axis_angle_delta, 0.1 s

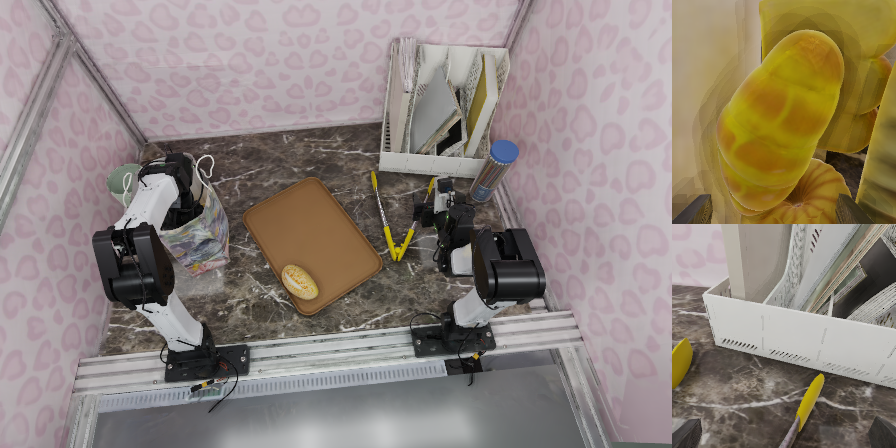R 372 -315 105, 97 4 -24, 5 -100 5, 93. L 322 359 97, -3 24 -97, 39 -89 -23, 72. Camera -176 -10 979, 48 -3 -88, -9 -100 -2

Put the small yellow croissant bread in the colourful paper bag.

right position: 0.0 0.0 0.0; rotation: 0.76 -0.65 -0.09 0.1
left position: 0.5 -2.4 6.6; rotation: -0.75 -0.62 -0.25 9.4; gripper: 7.1
